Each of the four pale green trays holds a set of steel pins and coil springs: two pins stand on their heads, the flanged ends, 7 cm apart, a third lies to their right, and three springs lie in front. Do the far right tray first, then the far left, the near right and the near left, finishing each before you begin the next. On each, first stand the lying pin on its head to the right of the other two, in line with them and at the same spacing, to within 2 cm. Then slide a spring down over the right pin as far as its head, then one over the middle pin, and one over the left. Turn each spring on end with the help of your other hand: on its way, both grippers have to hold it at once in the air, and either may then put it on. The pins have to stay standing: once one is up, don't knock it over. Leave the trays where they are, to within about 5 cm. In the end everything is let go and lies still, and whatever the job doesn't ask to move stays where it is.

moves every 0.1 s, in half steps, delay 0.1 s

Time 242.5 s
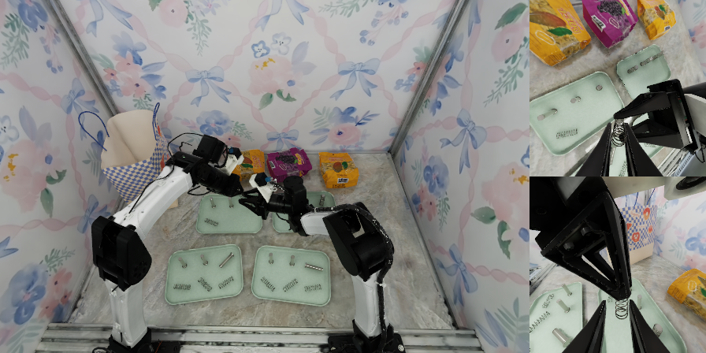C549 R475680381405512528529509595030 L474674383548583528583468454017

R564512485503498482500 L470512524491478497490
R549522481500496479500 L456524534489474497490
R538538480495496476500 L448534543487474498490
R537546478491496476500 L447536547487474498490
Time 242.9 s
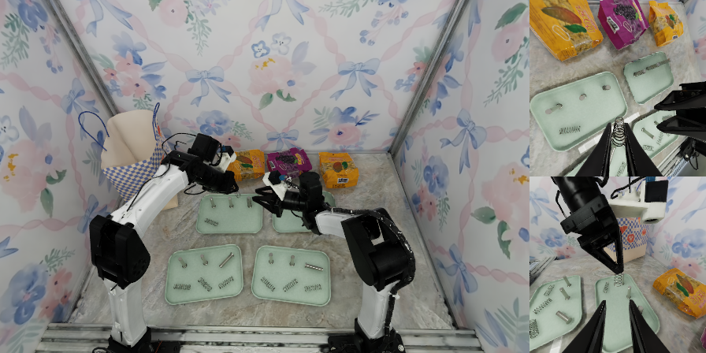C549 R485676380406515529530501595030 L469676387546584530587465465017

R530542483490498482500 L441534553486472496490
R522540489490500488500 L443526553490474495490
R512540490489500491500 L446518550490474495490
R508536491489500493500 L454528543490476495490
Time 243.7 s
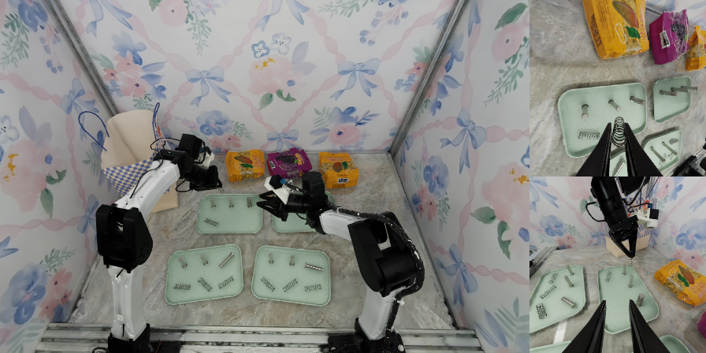C549 R489679377407524528529500596030 L453688400540586531591460494017

R504512499 L493532511493488496490
R502508499 L497532505491486497490
R500506500 L502534501491486497490
R498506501 L502534499491486498490
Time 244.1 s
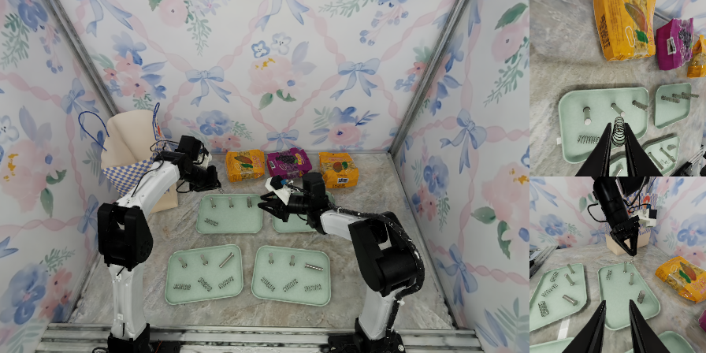C549 R489680377407525527529502596030 L451690402540586532591458501017

R498506501 L502534499491486498490
R499504502 L500530500492486500490
R499504502 L499526502494488500490
R498504501 L501522502496492501490
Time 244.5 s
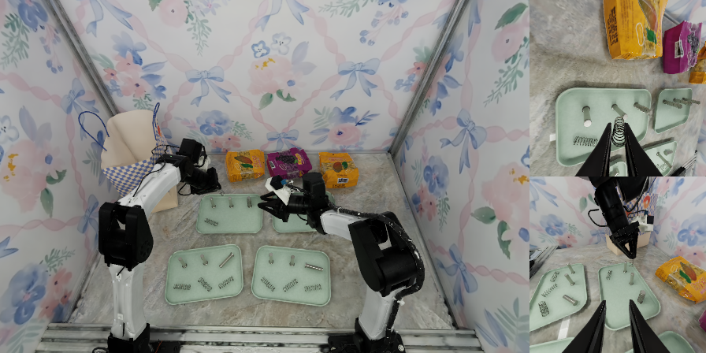C549 R489680377407525527529502596030 L451693402539586532590457508017

L500520500
L502516499
L502512499
L502512499
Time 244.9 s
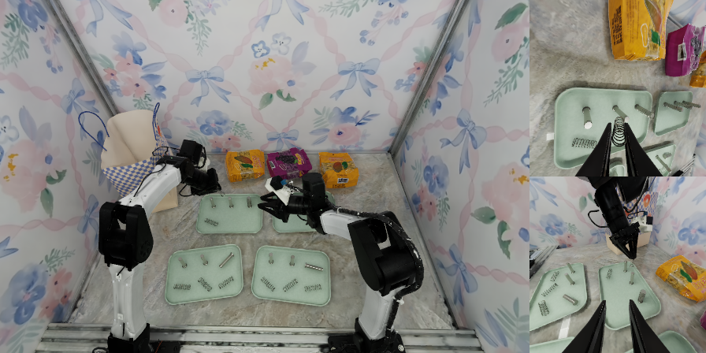C549 R489681377407525527529503596030 L451695402538586533589456511017

L501512498
L501512498
L503510497
L501508498
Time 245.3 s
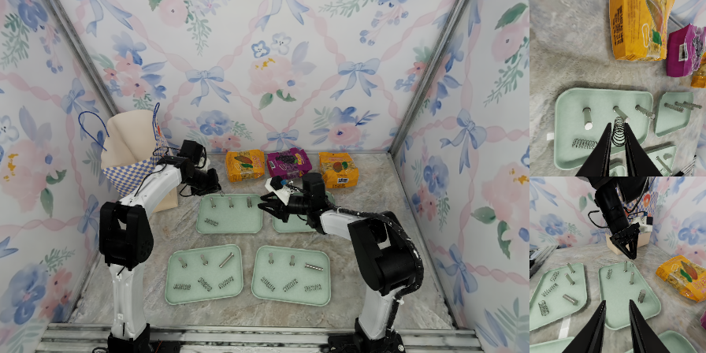C549 R489681377407525527529503596030 L451695402538587532590457511017

L501504498
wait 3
L504500499
L510500499
L516502497
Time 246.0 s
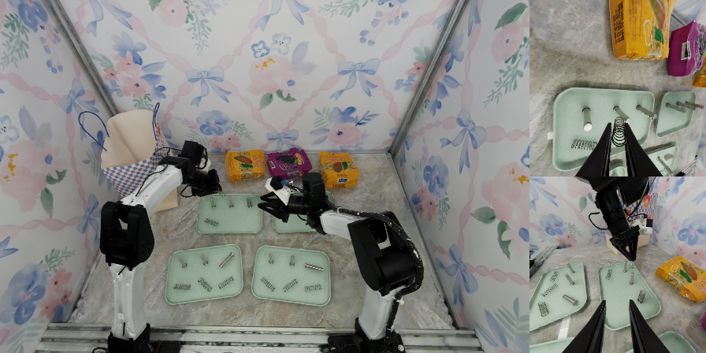C549 R489681377407525527529502596030 L451696402537587532590458511017

L518502497
L518502499
L515502500
L509502503
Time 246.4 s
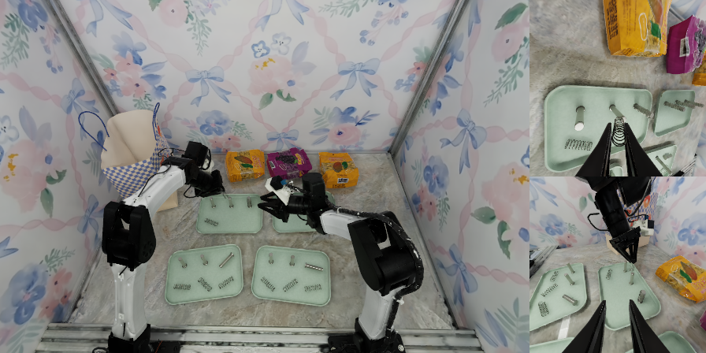C549 R489681377407525527529502596030 L454696401538587531590457511017

L505502503
L501500504
L499498504
L499498504
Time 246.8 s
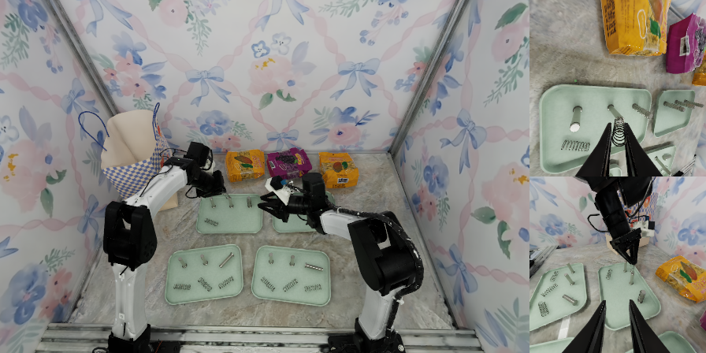C549 R489681377407525527529502596030 L455697401538587531590457511017

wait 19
L504500499500502500490
L509500495
L511500495
L515500493498504501490
L515500493
L510502493
L507504489
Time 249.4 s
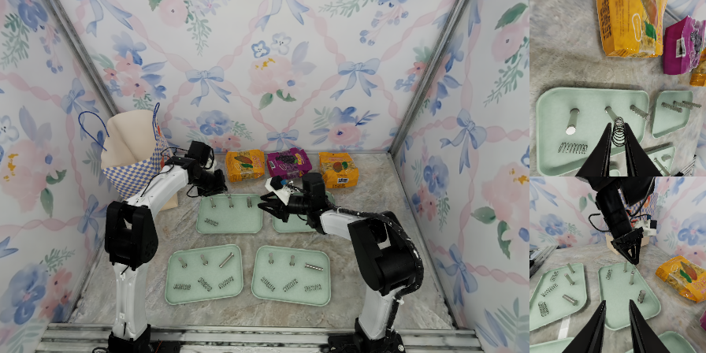C549 R489681377407525527529502596030 L456696402538587532590457510016

L505506488
L505506490
L503506489
L503506491
L502506491
L502504491
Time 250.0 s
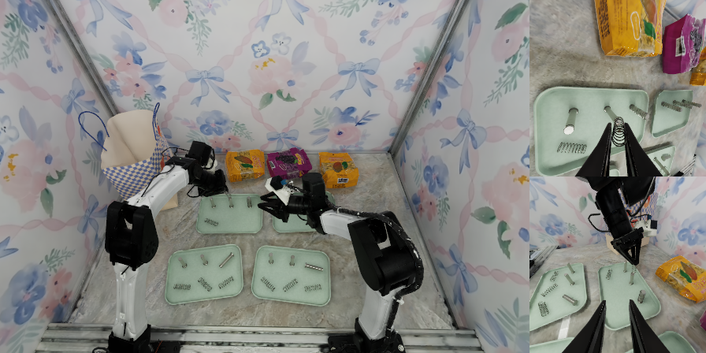C549 R489681377407525527529502596030 L457696401538587531590457510016

L501504496
hold
hold
hold
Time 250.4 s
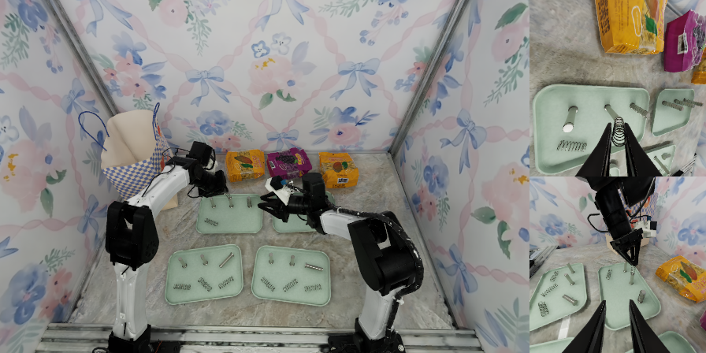C549 R489681377407525527529502596030 L457697401538587530590458510016

L502502499507514504490
L504502501514530511490
L506502500519542515490
L509502502522548516490
L509500502524552518490
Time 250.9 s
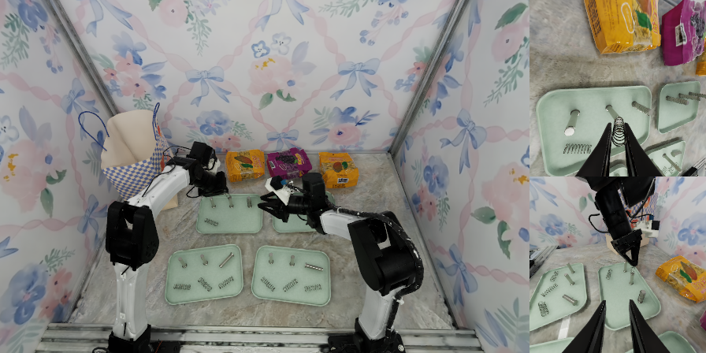C549 R489681377407525527529502596030 L457697400538588530592461497016

L509500502525552520490
L509500502525554520490
L509500502525554520490
L509498502527554519490
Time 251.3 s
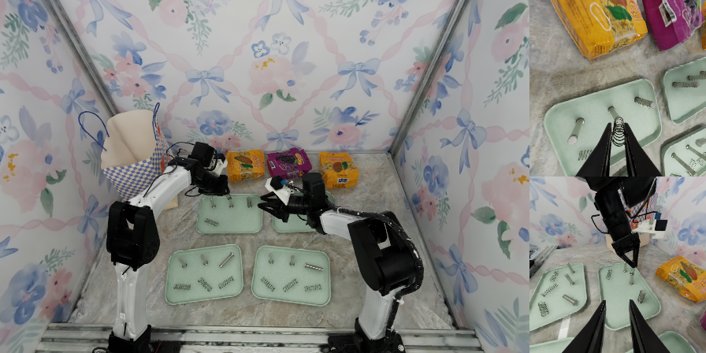C549 R489681377407525527529502596030 L458697400538588530591471470016

L507498502527554519490
L509500502527554519490
L508500500526554517490
L508500500526554517490
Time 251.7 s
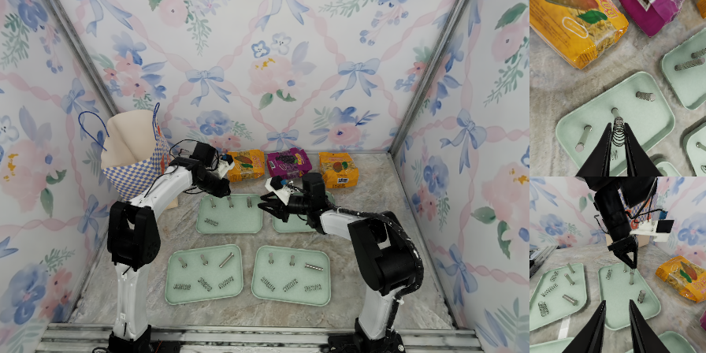C549 R489681377407525527529502596030 L459697399537588529582484445016

L506498498526554517490
L504498501521540513490
L505498503515526508490
L503500503511514503490
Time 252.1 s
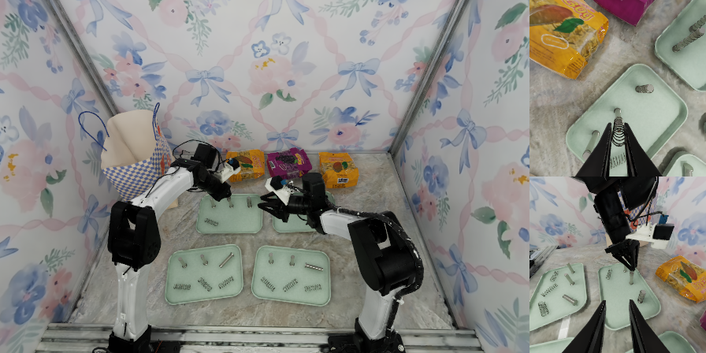C549 R489681377407525527529502596030 L460699398537588529568495427016

L504504505508508500490
L503512503506504498490
L504512505
L504518505
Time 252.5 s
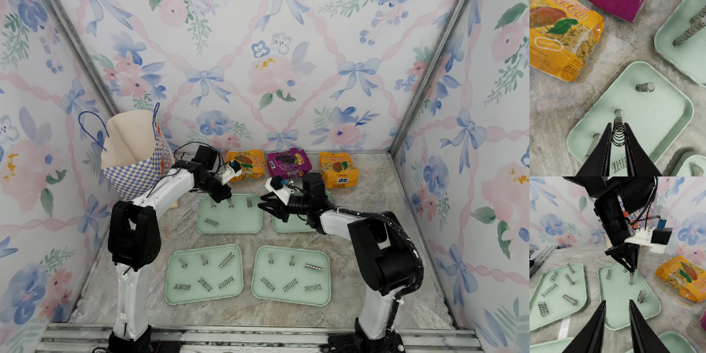C549 R489681377407525527529502596030 L460701398537588529565497424016

L502522506
L502516506
L502518506
L502518508
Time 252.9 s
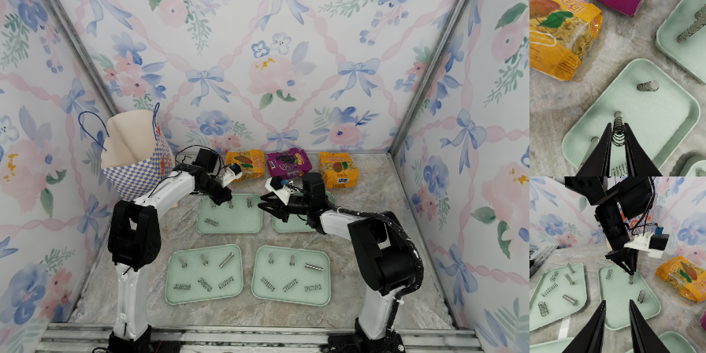C549 R489681377407525527529502596030 L460703398537588529565497424016

L502520506
L502516506
L502514506
L502516508
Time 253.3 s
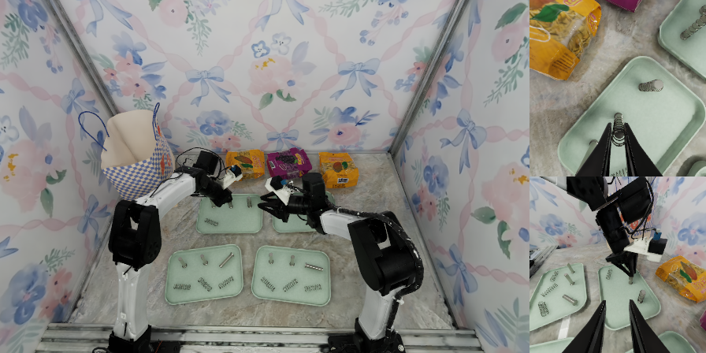C549 R489681377407525527529502596030 L460706398537588529565497424017

L502520508
L502516506
L502510506
L502504506
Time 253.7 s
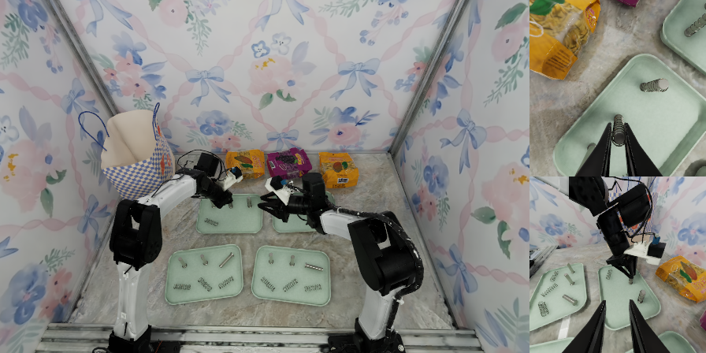C549 R489681377407525527529502596030 L460708398537588529565497424017

L502502506
L502502506
L502502506
L501500504
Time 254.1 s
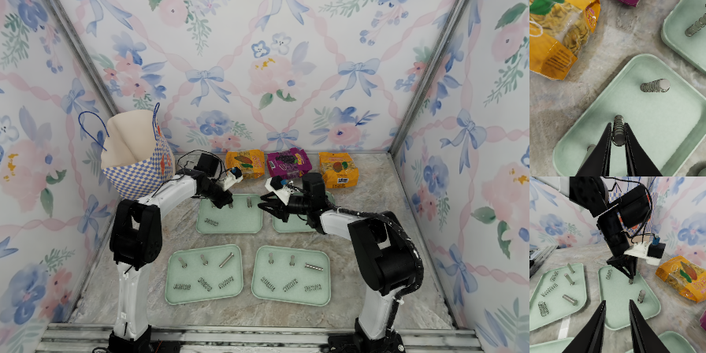C549 R489681377407525527529502596030 L460708398537588529565498424017

hold
hold
hold
L501496502
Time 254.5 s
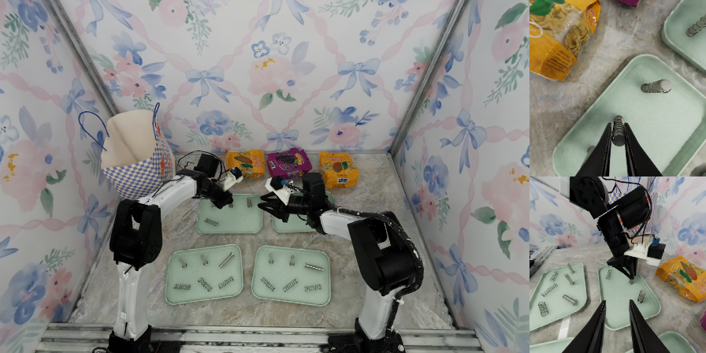C549 R489681377407525527529502596030 L460709399538588530565498424017

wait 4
L502498499500500500520
L502496501500500500520
L501498502500500500517
hold
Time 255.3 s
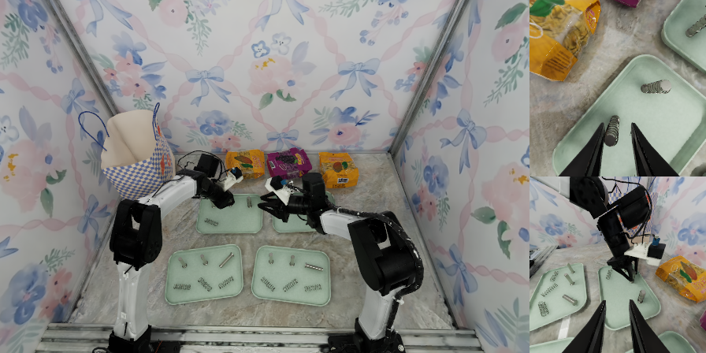C549 R489681377407525527529502596030 L460709399538588530565498424035

hold
hold
hold
hold
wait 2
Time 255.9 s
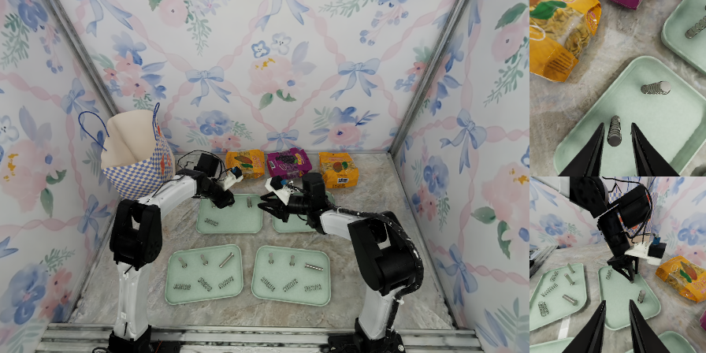C549 R489681377407525527529502596030 L460708399538587531565498424035

hold
L499502496
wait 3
R500500500544490487500 L499478498
R501500502588478474500 L499454498
R502500499625468463500 L497428497500510500500
